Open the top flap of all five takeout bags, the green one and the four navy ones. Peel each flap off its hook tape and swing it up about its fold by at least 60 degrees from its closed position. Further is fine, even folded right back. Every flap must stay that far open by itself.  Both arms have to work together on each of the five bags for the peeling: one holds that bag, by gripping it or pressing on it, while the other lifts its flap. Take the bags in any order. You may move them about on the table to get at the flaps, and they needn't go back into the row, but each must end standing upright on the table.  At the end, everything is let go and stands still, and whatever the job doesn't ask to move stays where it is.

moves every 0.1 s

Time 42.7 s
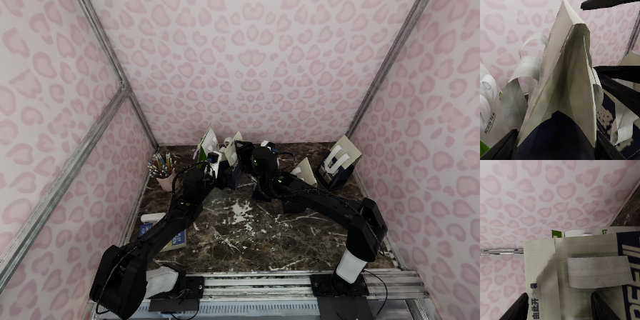C550 R496644385453517586515598489053 L483660376546518587588500453066

R501457488505496507500 L504507498498502501490
R500451489506496508500 L502507498
R497446490506496509500 L500506500
R491444493506495509500 L497505501
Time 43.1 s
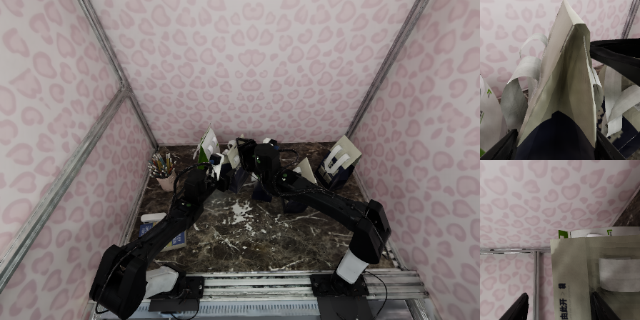C550 R497640384452517586515598489053 L486661374551519584586499449066

R488450496505496507500 L494500504500497501490
R486446497506497508500 L493502504499496501490
R483442499507497509500 L493505504498496502490
R493448495508496510500 L494517503496497502490
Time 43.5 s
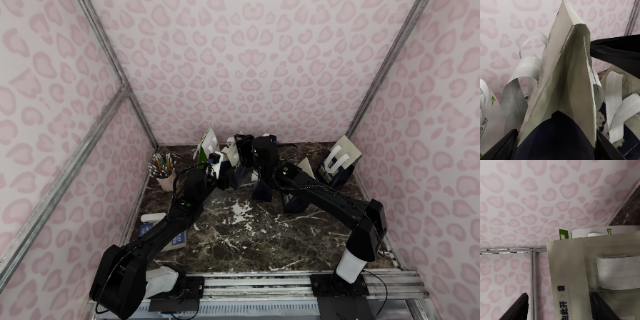C550 R496636384452522585519597485053 L485659375549515586587500450066

R505452490509494511500 L496527501495499503490
R516458485510494512500 L497543500495500503490
R524463482510493513500 L497556500495500502490
R519456483511494514500 L497548501497499502490
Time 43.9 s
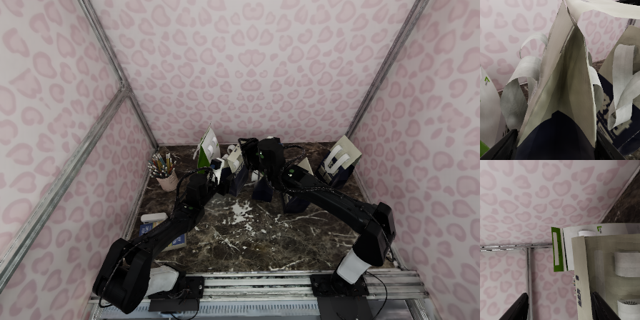C550 R501637381449523583519597485053 L485673374550524584586499449065

R519458485512494514500 L498527502
R522479486509495510500 L497503506507497497490
R527502487505496505500 L496502505505497497490
R528507488503496504500 L496499505504497497490
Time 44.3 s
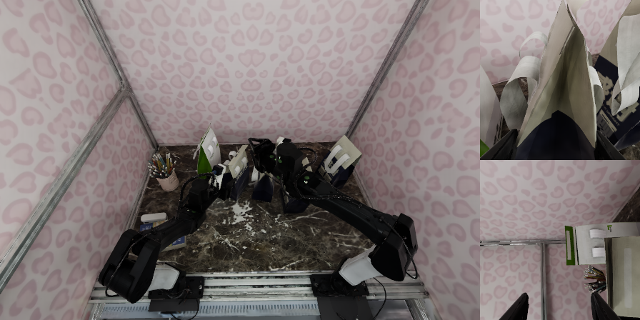C550 R510636377445515582513599490053 L485678374550523583585500448065

R527500488504496504500 L495499504503497498524
R526495487505496505500 L495498504502497498524
R524493487506496505500 L494497502502497498517
R523495487506496504500 L493489501504497497500
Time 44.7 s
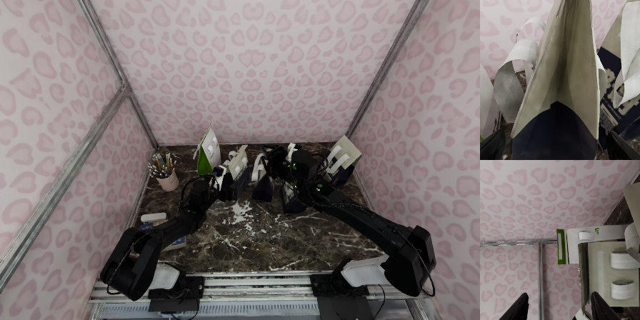C550 R519640374444515581512599490053 L485681374550525583585500448088

R521497488505495504500 L490487494505497497500
R520497489505495503500 L488486488505497497500
R519496489505496503500 L483482479506497497500
R517496489505496503500 L479479475507497496500
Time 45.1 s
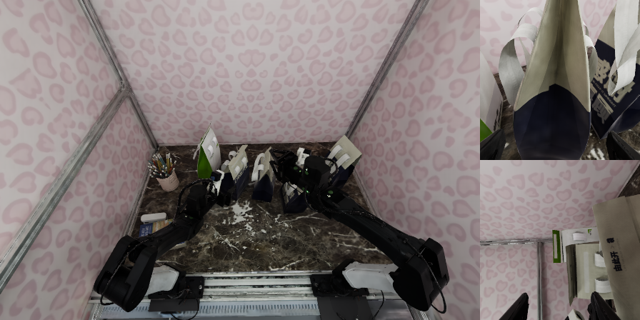C550 R527643372442515580512599490053 L483682369550526582585500448088

R513495490505496503500 L497481477506494497500
R511494492505496503500 L516483483505490497500
R508493493505496502500 L531486488504487498500
R508493494505497502500 L531487494503483497490
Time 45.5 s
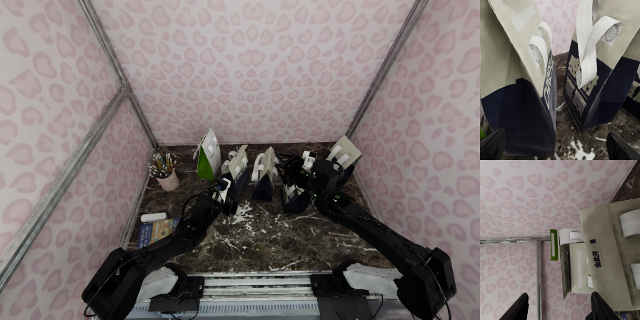C550 R533646369440514579511599491053 L492681358551525582585502447086

R507493494505497502500 L525483502504478496490
R507493495505498502500 L525476508506476495494
R504492496505498502500 L514472510507479493500
R504491496505498502500 L514471510507479492500
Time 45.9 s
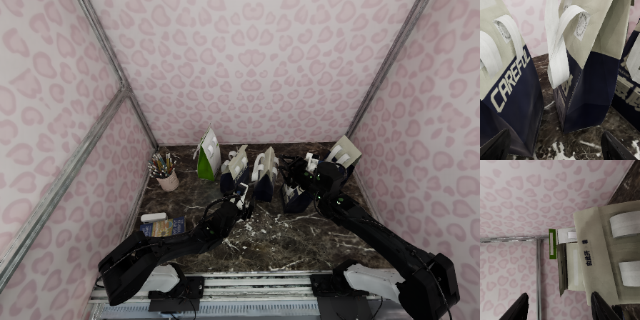C550 R536647368439514578511599491053 L503683356540528587590507456079

R504491496505498502500 L518471508507479491500
R506492496504498502500 L528471506507479491500
R504491497504498502500 L522474504506482491500
R502491497504499502500 L514477506505483491500
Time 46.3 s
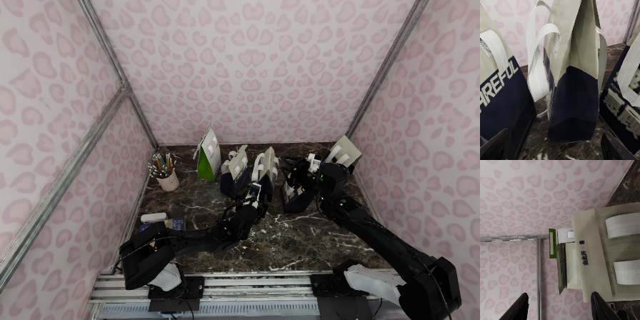C550 R538647367439513578510599491053 L514680355531524592594507467079

R501492497504499501500 L508479507504484492500
R501493498504499501500 L511481506504486493500
R501492498504499501500 L512483504503488493500
R501492499504499501500 L508484504503489493500
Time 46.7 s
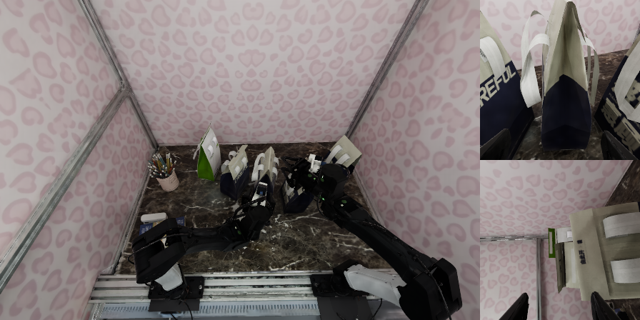C550 R538648367438513578510599491053 L519678355524523594596507474079

R501491498504499502500 L505485504503490493500
R501491498504499502500 L504485504503491494500
R500491498505499502500 L505486503503492494500
R500490499505499502500 L506485503503492494500
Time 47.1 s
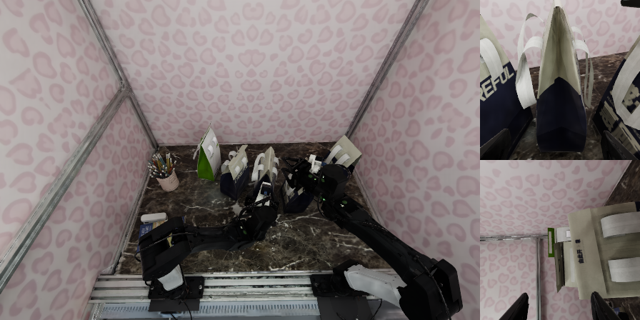C550 R539649367438513577510599491053 L522678355520522595597507478079

R500490499505499502500 L506486503503492493500
R500489499504500501500 L504486503503493493500
R500490499504500501500 L501487504503494494500
R500493500 L498487504503494494500
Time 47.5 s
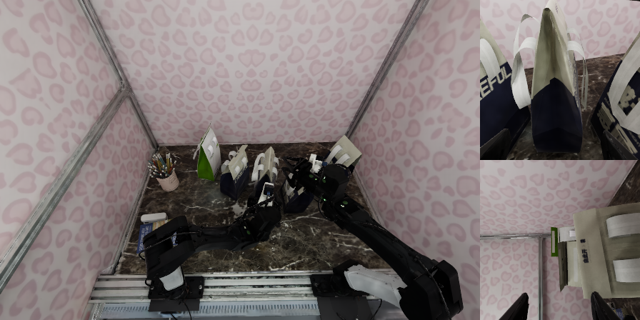C550 R539647366438511577509599494053 L523678355518522596598507480079

R500495500 L498486504503495494500
L499486504503495493500
L499486504503495493500
L500488503502496494500
